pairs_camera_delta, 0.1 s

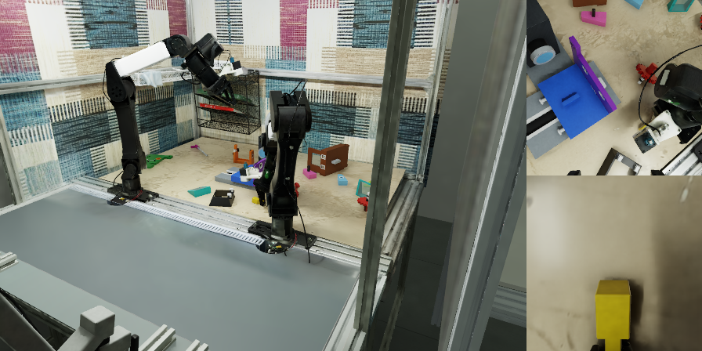R 1 89 1274, -22 85 48, 53 -31 79, 12. L -113 -253 1264, 62 65 43, 42 19 -89, 39. Camera 576, 0 -93 -37

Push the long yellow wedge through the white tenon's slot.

R: position x=-1 y=+0 z=+2 rotation rx=+0.4 ry=+0.0 rz=+0.0 grip=-12 | L: position x=+0 y=+0 z=+0 grip=+1
